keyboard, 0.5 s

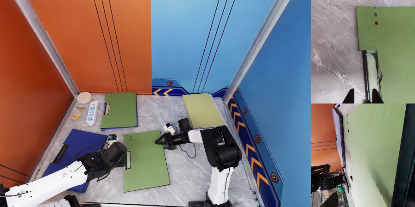R 28 791 371, -92 38 -7, 38 92 4, 55. L -177 741 281, 9 84 54, 99 -14 6, 22. Camera 835, 1 76 65, 100 -1 0

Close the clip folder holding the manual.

R> d33 r14 w2 L> d8 f37 s3 k2 j7 x1
